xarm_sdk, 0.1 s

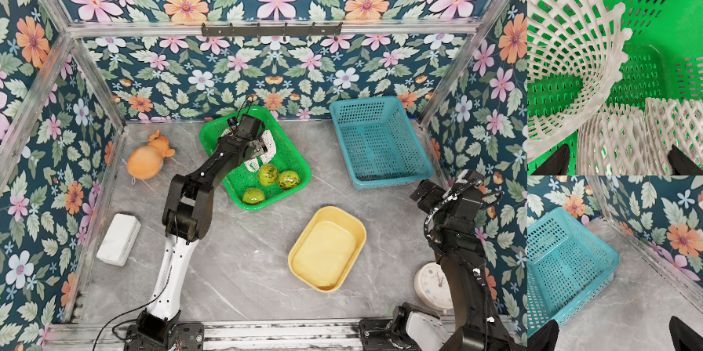R 321 -427 195, 78 -34 -52, -52 -81 -25, 94. L 577 90 51, 56 -8 -82, 29 -91 29, 81. Camera -87 50 965, 53 -1 -85, -2 -100 0
right.set_servo_cartesian([320.7, -427.3, 194.9, -154.1, -54.4, -54.2])
right.set_gripper_position(850)
left.set_servo_cartesian([577.3, 89.9, 51.3, 160.9, -29.2, 27.5])
left.set_gripper_position(734)

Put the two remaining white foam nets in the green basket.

right.set_servo_cartesian([320.5, -427.3, 194.7, -154.1, -54.4, -54.2])
left.set_servo_cartesian([577.4, 88.7, 51.7, 160.2, -29.1, 27.5])
left.set_gripper_position(746)
